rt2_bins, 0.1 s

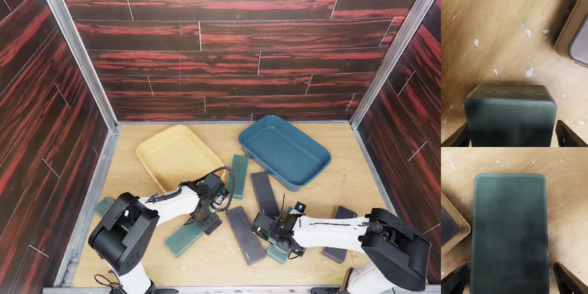R 202 -160 19, 44 -29 -85, -54 -84 0, 90. L 252 127 21, 14 -5 -99, -73 -68 -7, 85. Camera -123 70 896, 63 0 -78, -1 -100 0

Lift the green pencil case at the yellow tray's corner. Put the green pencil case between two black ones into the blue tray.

0 128 128 128 128 128 128 23 128 128 128 128 128 128 33
